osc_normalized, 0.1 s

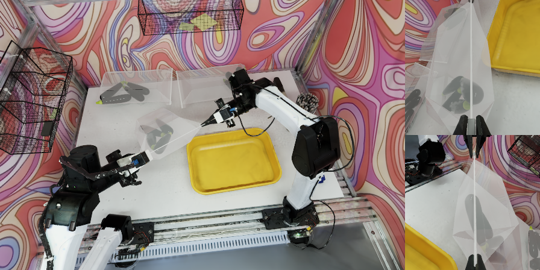R 292 -20 244, -26 92 -29, 77 38 51, 1. L 184 185 257, 61 -61 -50, -78 -37 -51, 7. Camera -114 14 865, 50 -3 -86, -10 -99 -3

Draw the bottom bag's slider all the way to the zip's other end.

[0.000, 0.000, 0.000, 0.000, 0.000, 0.000, 1.00, -0.002, 0.017, 0.001, 0.000, 0.000, 0.000, 1.00]
